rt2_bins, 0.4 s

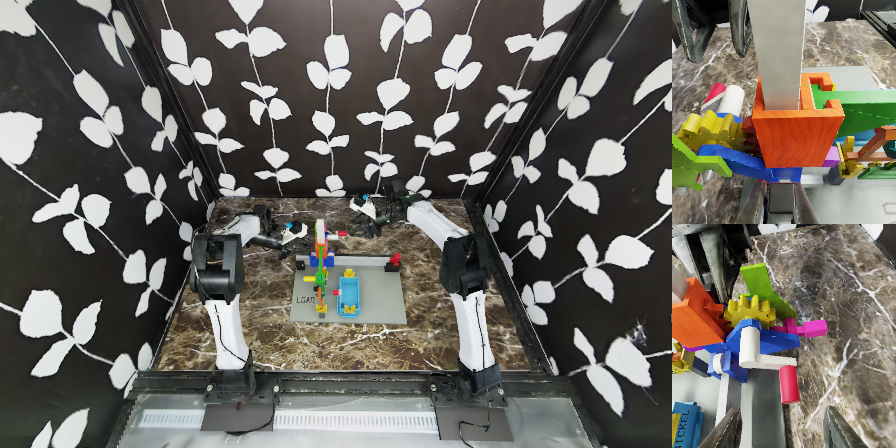R 459 -2 153, 1 84 -54, 99 -10 -13, 51. L 384 150 130, 1 -91 -41, -100 0 -2, 14. Camera -124 59 883, 63 0 -77, 1 -100 1

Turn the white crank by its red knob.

0 136 128 129 130 124 136 113 128 128 128 128 128 128 222
